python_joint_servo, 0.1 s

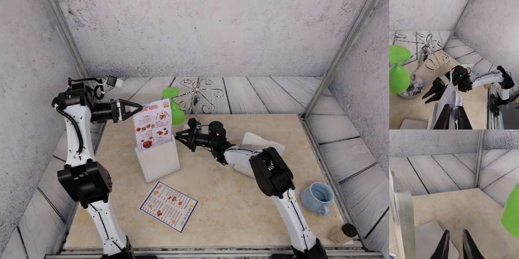R joints 34 142 99 38 -42 -2, 481 140 159, 26 96 -6, 96 -27 -1, 18. L joints 17 120 136 -93 80 47, 424 264 385, 34 -93 -17, -78 -38 49, 8. Camera -131 73 903, 66 -1 -75, -1 -100 0
right.servo_j([0.585, 2.474, 1.721, 0.668, -0.733, -0.033])
right.gripper.move(0.018)
left.servo_j([0.301, 2.093, 2.370, -1.626, 1.397, 0.818])
left.gripper.move(0.008)

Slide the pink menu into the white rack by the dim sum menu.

right.gripper.move(0.016)
left.servo_j([0.308, 2.083, 2.380, -1.654, 1.406, 0.843])
left.gripper.move(0.000)
